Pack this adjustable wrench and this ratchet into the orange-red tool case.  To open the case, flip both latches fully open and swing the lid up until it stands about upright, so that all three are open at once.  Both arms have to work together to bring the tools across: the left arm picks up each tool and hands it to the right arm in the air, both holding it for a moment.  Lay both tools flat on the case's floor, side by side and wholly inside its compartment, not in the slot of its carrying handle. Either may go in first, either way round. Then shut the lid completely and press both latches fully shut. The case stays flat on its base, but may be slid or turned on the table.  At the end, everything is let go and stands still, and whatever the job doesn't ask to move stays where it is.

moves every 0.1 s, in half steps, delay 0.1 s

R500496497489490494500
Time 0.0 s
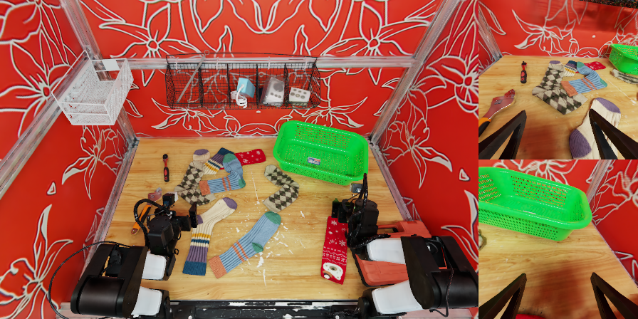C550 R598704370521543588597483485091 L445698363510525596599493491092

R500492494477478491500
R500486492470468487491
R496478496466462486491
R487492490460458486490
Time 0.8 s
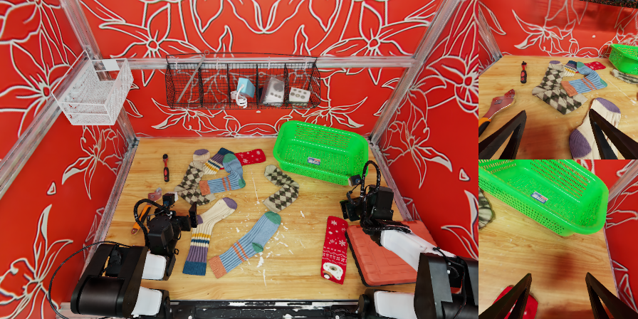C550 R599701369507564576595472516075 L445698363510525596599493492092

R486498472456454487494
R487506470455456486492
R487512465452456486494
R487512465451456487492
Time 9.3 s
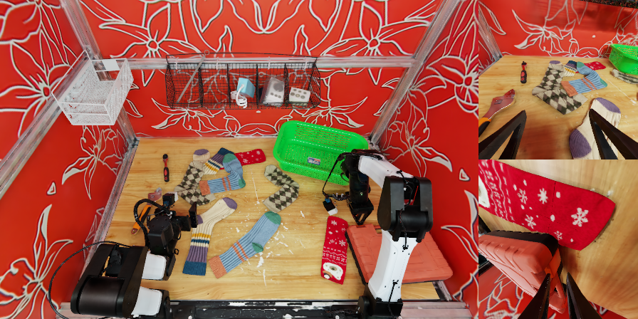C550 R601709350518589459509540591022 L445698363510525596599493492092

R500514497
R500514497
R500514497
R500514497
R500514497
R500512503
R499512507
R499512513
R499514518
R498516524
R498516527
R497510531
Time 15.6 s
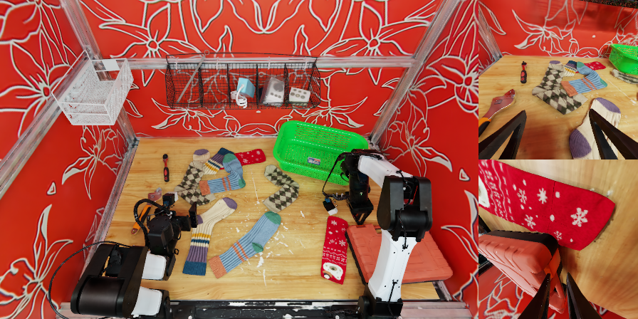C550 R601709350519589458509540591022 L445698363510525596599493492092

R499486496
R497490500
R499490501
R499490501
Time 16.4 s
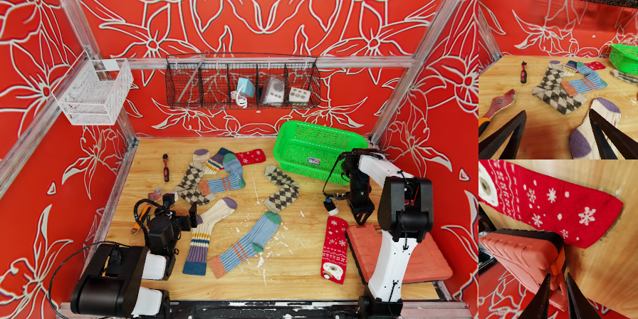C550 R601707349519588457509542590022 L445698363510525596599493492092

R500504503
R500504503
R500504503
R500504503
R500504503
R500504503
R500504503
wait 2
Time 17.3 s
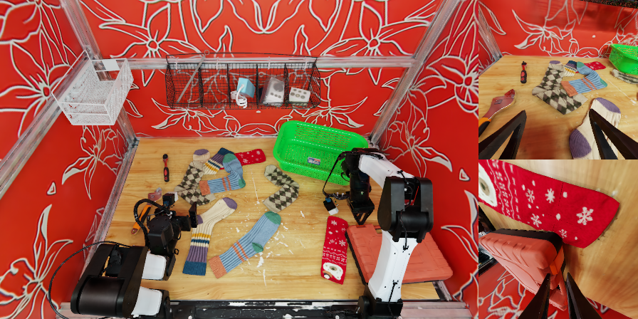C550 R601707350519589458509541591021 L445698363510525596599493492092

hold
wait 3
R500506497
R500512497
R500516497
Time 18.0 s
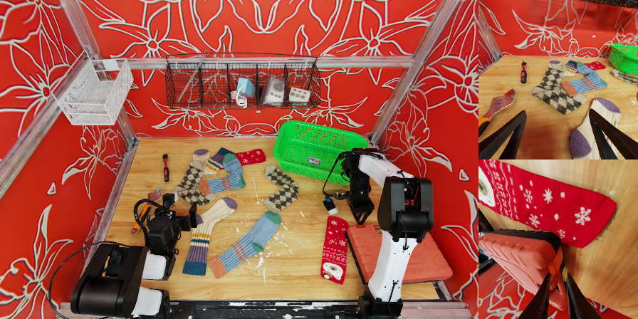C550 R601708350519589458509541591021 L445698363510525596599493492092

R500518500
R499518501
R499520501
R500516500
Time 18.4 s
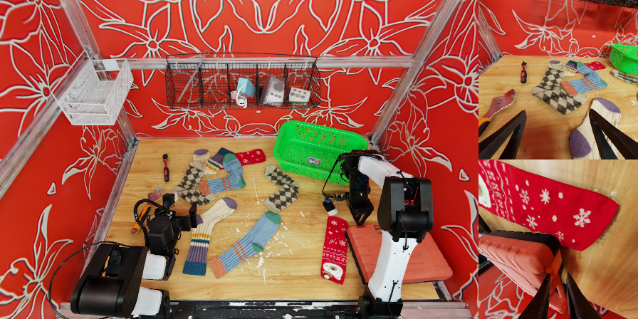C550 R601709350519589459509540591021 L445698363510525596599493492092

R501516499
R501516499
R501516499
R501516499
R501516499
R501514499
R501514499
R500514503
R500516506
R501516510
R500516514
R500516520
R500518525
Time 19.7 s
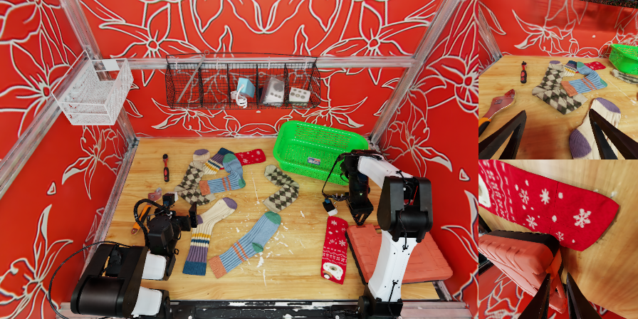C550 R601709350519589458509541591021 L445698363510525596599493492092

R500520531
R498522535
R498524538
R497526537
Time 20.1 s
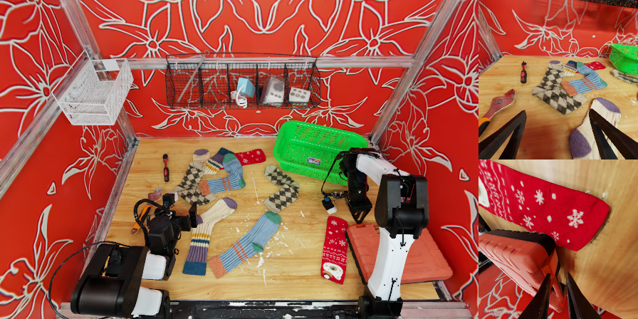C550 R601710352519588457509542590021 L445698363510525596599493492092

R500506523
R500486508
R501472493
R501464484
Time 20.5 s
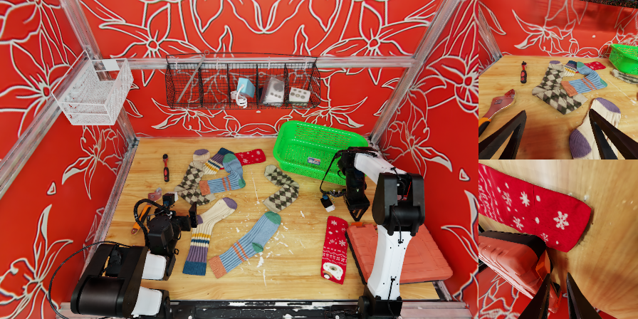C550 R601711355519589459509541591021 L445698363510525596599493492092

R503466477
R503468472
R503474469
R503480472
R503482480
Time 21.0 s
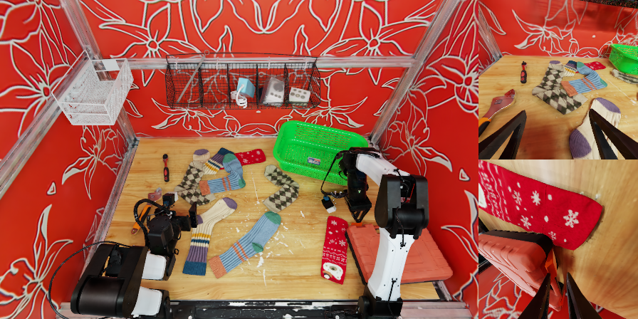C550 R601709352519589459509540591021 L445698363510525596599493492092

R503482489
R503482494
R504484496
R503484494
R504484496
R503484494
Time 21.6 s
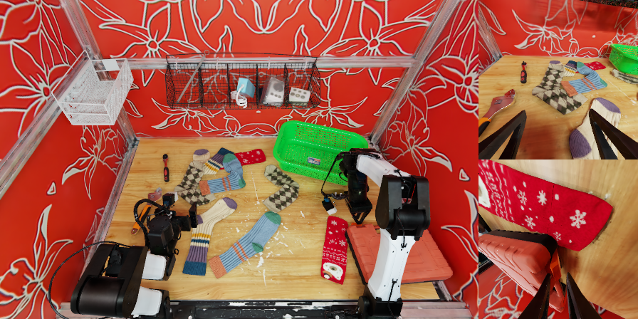C550 R601709351519589458509541591021 L445698363510525596599493492092

R503488494
R500492494
R501496496
hold
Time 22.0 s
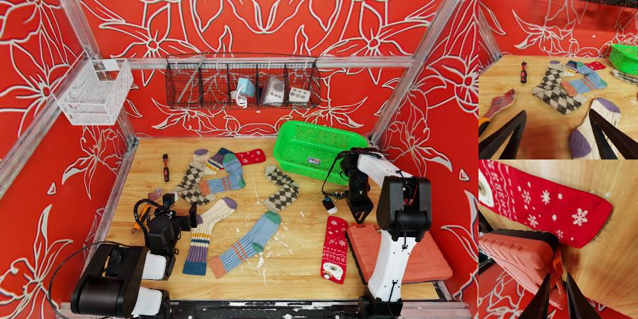C550 R601708351519589458509541591021 L445698363510525596599493492092

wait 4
R499508504
R500514506
R500522506
R499528507
R500536511
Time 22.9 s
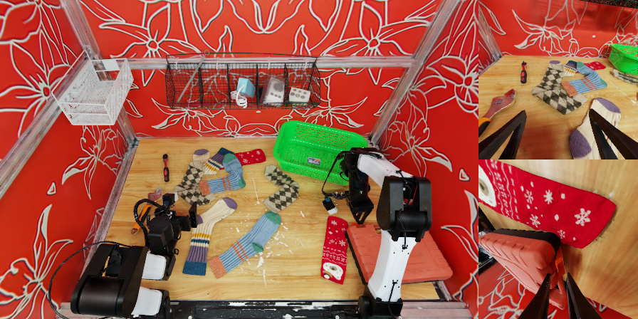C550 R601707350519589458509541591021 L445698363510525596599493492092

R499542513
R499546516
R497550520
R499544518
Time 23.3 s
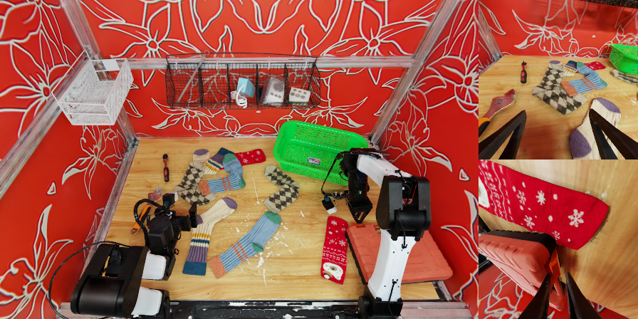C550 R601709352519589459509540591021 L445698363510525596599493492092

R499540521
R497536523
R497536523
R497534520
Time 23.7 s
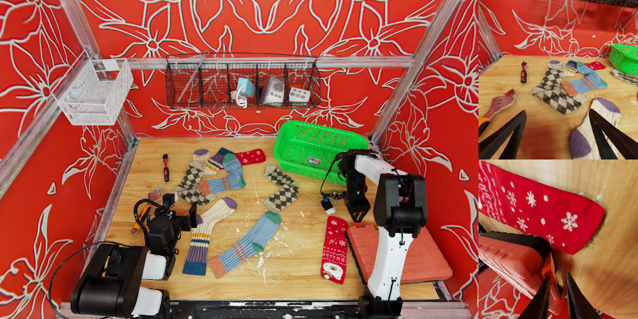C550 R601712353519589458509541591021 L445698363510525596599493492092

R499538518
R497540520
R497544520
R497542520
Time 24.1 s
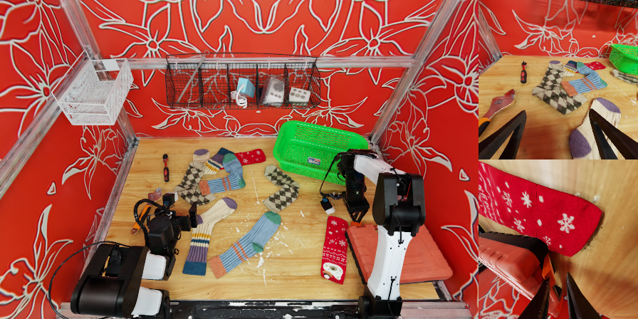C550 R601713353519588457509542590021 L445698363510525596599493492092

R499536518
R499534518
R499532518
R496532518
R497532520
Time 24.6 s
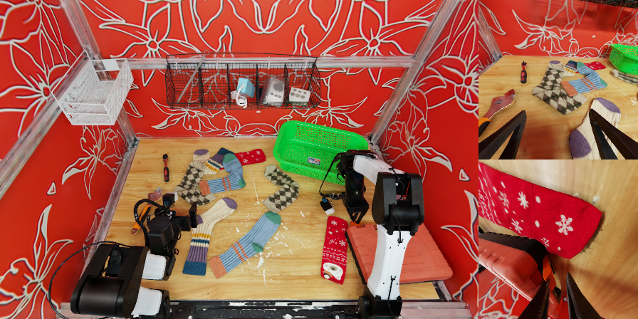C550 R601714354519588456509543590021 L445698363510525596599493492092

R499530518
R500520514
R499510510
R499504504
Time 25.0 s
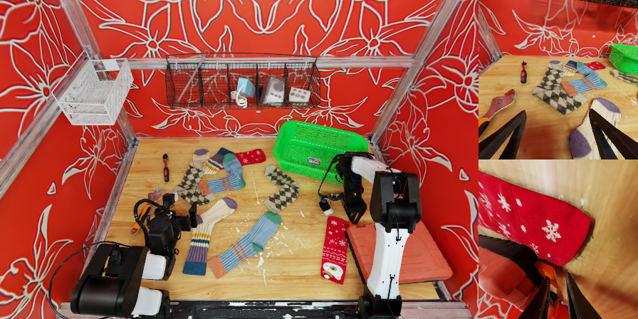C550 R601718355519588457509542590021 L445698363510525596599493492092

R499504504
R499504504
R504470507513498501500
R508436509523498503500
R535424507524498502500
R558416493516498501500
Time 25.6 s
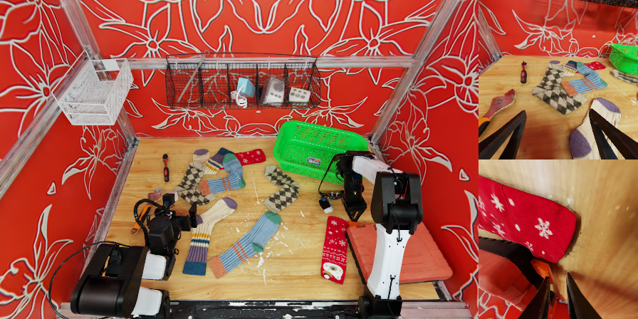C550 R602716358519591464509535593021 L445698363510525596599493492092

R562434480
R572454476496496499500
R576462478492492497500
R578464476490490496500
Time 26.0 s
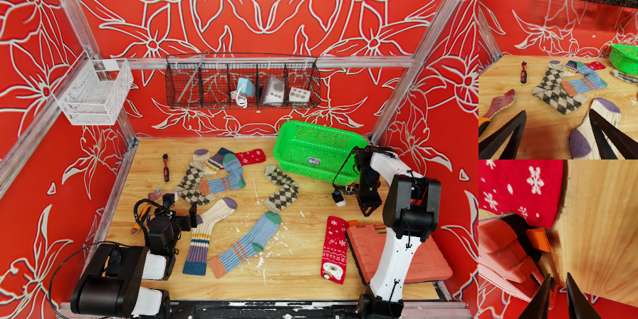C550 R612710360517594471512528595021 L445698363510525596599493492092

R585464478489490497500
R588472475486490497500
R582478472483490497500
R578482468479490499500
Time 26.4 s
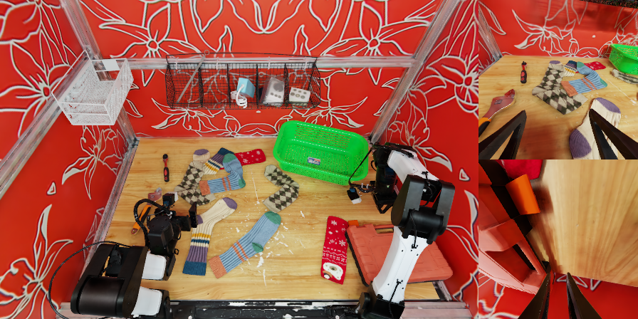C550 R626707361520594474513524596021 L445698363510525596599493492092

R568484466479490499500
R560482466480490500500
R548482466479490501500
R531482466480490503500
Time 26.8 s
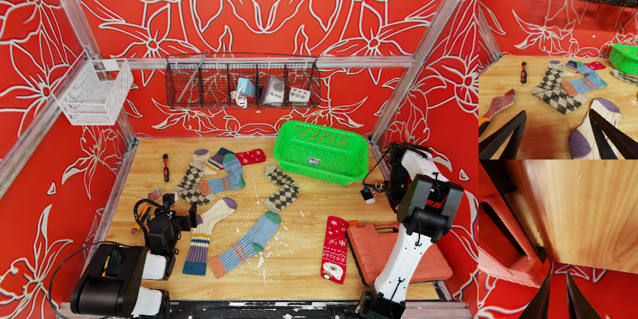C550 R638707361522594472514525596021 L445698363510525596599493492092

R523488463477492503500
R516492459475492503500
R514494460475494503500
R514494460475494503500
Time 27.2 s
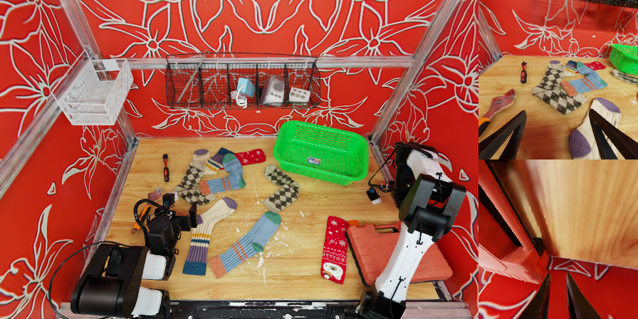C550 R643707361523593470513528595021 L445698363510525596599493492092

R513490459475494503500
R513490459475494503500
R513490459475494503500
R507488462477496503500
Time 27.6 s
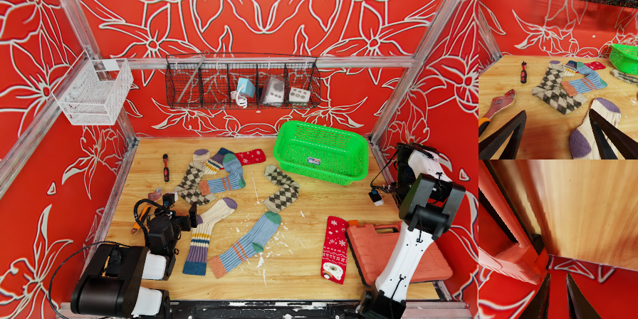C550 R645708360524591467513531594021 L445698363510525596599493492092

R503486463479496504500
R497482463482496504500
R496482465482496504500
R496482465482494504500
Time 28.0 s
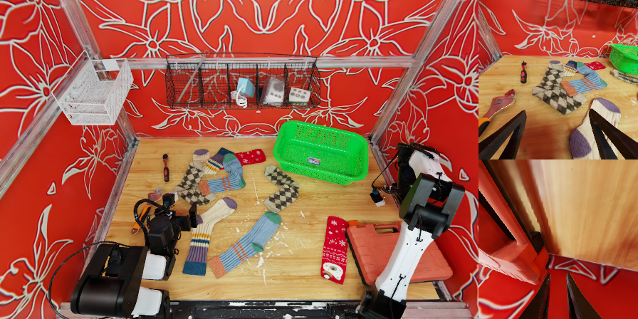C550 R647709360524591465513533594021 L445698363510525596599493492092

R496482465482494504500
R494484469484496504500
R494488475489498503500
R494490483492498503500
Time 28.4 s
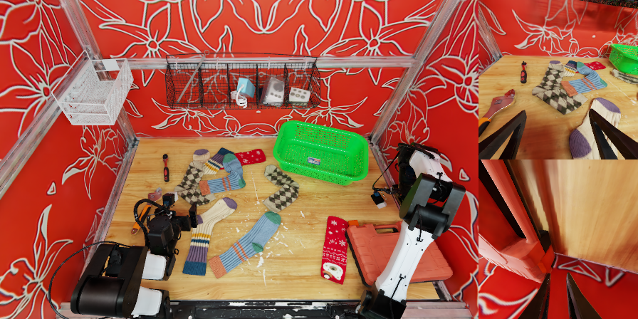C550 R647708357524589461511538592021 L445698363510525596599493492092

R496494490
R499494496
hold
hold
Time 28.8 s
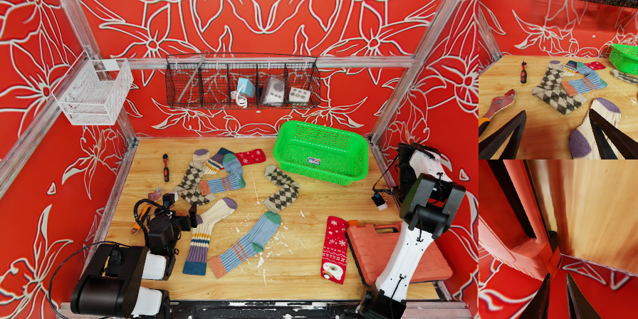C550 R646707355523588458510541591021 L445698363510525596599493492092

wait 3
R503502497
R504504490503504500500
R506506486
R503504489
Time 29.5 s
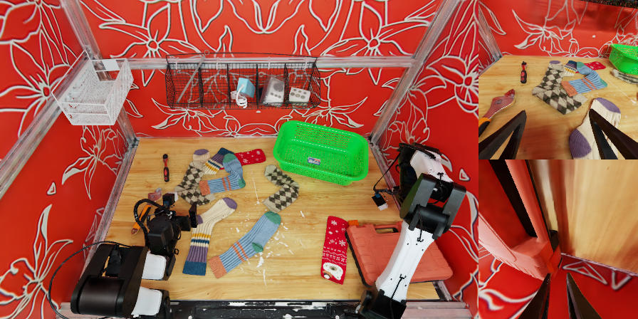C550 R647707355522588457510542590021 L445698363510525596599493492092

hold
R499494504506500497500
R499494504506500497500
R500494503506500497500
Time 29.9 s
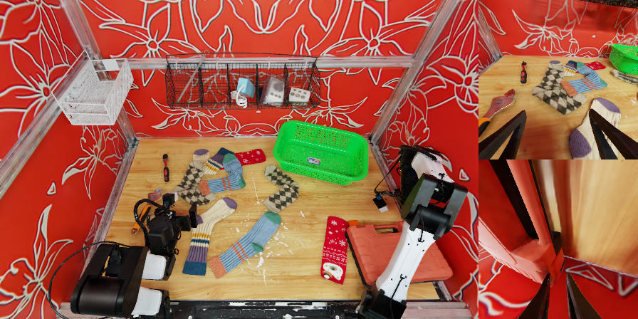C550 R647708353521587456511543590021 L445698363510525596599493492092

R500494503
R500496503
hold
hold
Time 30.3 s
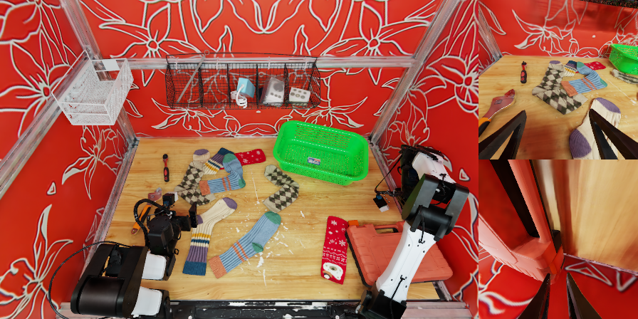C550 R647707353522588458511540591021 L445698363510525596599493492092

hold
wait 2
R499506499
R500512500
R500516500
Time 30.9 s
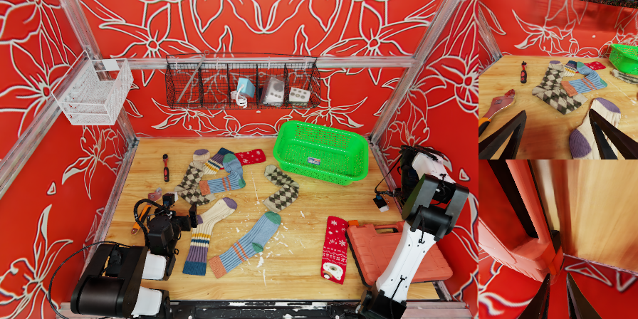C550 R647708353522588458511540591021 L445698363510525596599493492092

R500516503
R500518503
R500518503
R500516500
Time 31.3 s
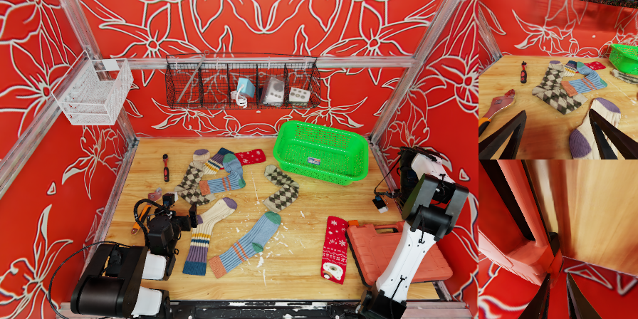C550 R647709353523588458511540591021 L445698363510525596599493492092

R500516500
R501516501
R501516501
R499516501
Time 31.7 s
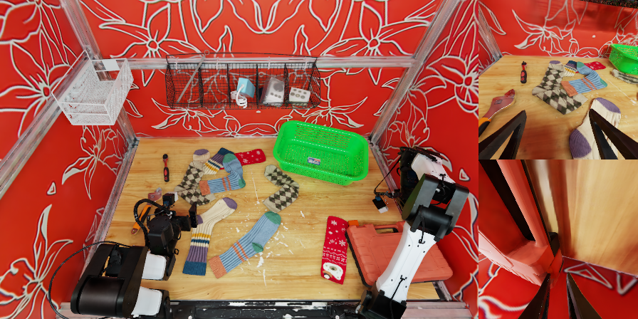C550 R647709353523588459511540591021 L445698363510525596599493492092

R499516501
R500516500
R500516500
R500516506
R499516510
R499516513
R500516514
R500516520
R500518525
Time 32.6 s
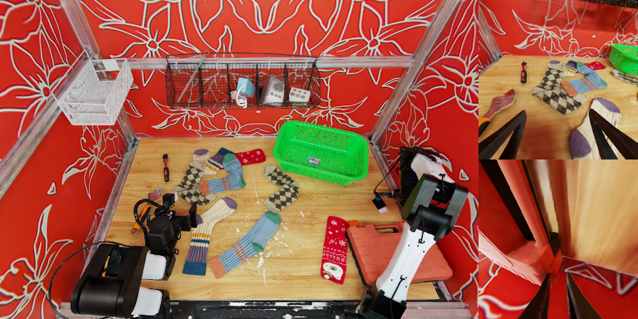C550 R647709353523588458511541591021 L445698363510525596599493492092

R500520531
R500520537
R498524538
R497524537
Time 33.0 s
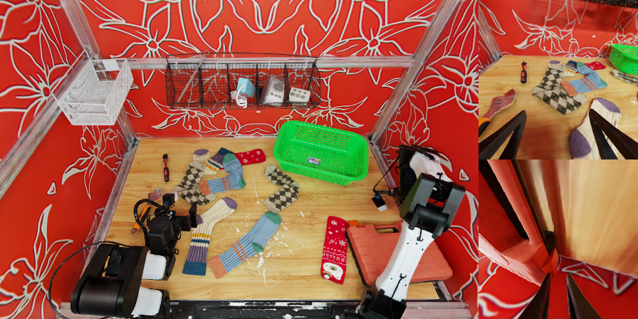C550 R648710356523588458511541591021 L445698363510525596599493492092

R494506520503502503500
R494488506504502501500
R493474493
R493466484
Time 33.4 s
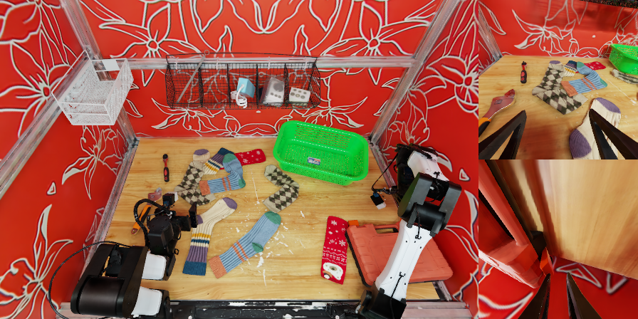C550 R648711359524588458511540591021 L445698363510525596599493492092

R494468480
R496472479501502501500
R496478482
R499484484
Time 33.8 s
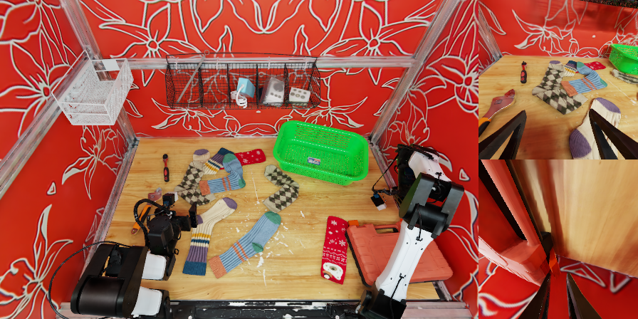C550 R647709356523588458511541591021 L445698363510525596599493492092

R501484490
R503480497
R503478500
R500478500
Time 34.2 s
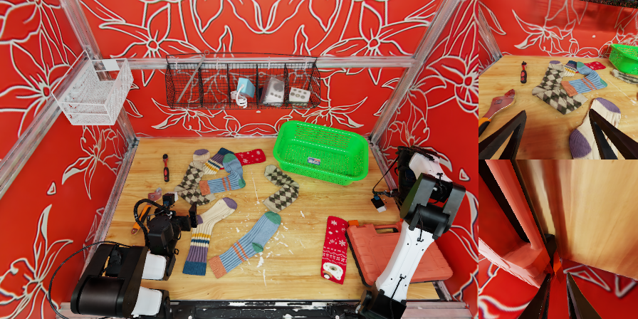C550 R647710355523588457512541590021 L445698363510525596599493492092

R500480500
R499486499
R499494499
R499496499
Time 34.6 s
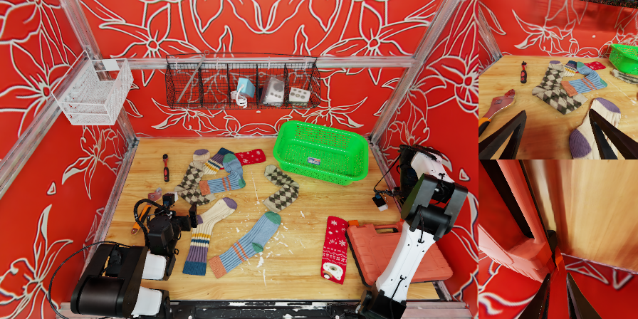C550 R647708355523588459512539591021 L445698363510525596599493492092

hold
hold
hold
hold
